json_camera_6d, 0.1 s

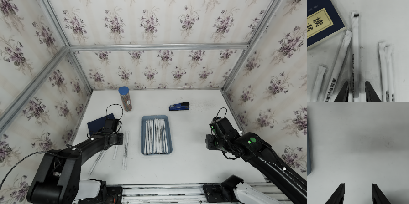R 292 198 649, 3 22 97, 100 5 -5, 40. L -223 230 807, 1 26 96, 100 1 -1, 24. Camera 789, 0 -65 -76
{"right": {"position": [0.292, 0.198, 0.649], "rotation": [0.063, -0.974, 0.219, 0.997, 0.054, -0.048], "gripper": 0.040}, "left": {"position": [-0.223, 0.230, 0.807], "rotation": [0.009, -0.964, 0.264, 1.000, 0.007, -0.008], "gripper": 0.024}}

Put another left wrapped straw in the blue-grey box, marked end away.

{"right": {"position": [0.292, 0.198, 0.649], "rotation": [0.065, -0.973, 0.220, 0.997, 0.055, -0.049], "gripper": 0.040}, "left": {"position": [-0.224, 0.243, 0.811], "rotation": [0.009, -0.958, 0.286, 1.000, 0.007, -0.008], "gripper": 0.024}}
